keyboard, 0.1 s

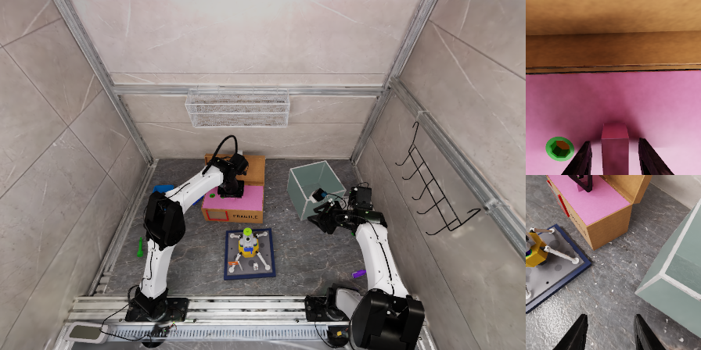R 194 702 403, -60 64 48, 62 0 79, 41. L -120 783 547, 1 97 24, 100 0 -4, 41. Camera 905, 1 76 65, 100 -1 0

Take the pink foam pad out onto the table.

R> x1 L> x1
